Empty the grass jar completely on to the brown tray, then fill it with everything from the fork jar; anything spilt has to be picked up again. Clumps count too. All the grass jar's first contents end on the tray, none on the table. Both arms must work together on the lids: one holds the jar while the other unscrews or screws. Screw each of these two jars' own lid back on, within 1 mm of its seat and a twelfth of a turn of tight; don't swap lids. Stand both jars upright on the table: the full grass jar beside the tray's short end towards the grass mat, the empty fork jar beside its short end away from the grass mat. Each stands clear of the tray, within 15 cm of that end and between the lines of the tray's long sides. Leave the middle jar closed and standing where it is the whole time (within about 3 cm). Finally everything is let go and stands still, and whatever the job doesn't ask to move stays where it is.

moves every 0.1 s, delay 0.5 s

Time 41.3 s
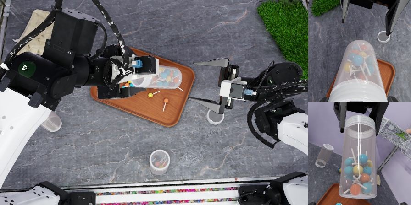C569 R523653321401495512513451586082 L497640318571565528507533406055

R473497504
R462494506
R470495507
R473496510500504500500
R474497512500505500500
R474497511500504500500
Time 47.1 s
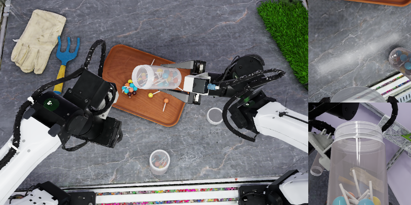C569 R505653324401496512512452587054 L474683295522597506593481468055

L487531495499504511490
L487528495499503509490
L487528493498503508490
L488526491497503508490
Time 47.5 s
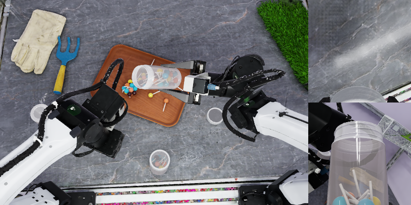C569 R505653324401496512512452587054 L472697292508600502591494460055

L488521491497502507490
L488519491497502507490
L488519491497501507490
L487520490496501507490
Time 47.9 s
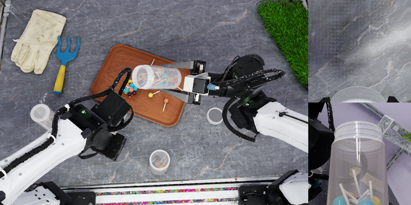C569 R505653324401496512512452587054 L471703293504600503590498457056

L487521489496501507490
L486521489496501507490
L486518489496501507490
L487515489496501507490
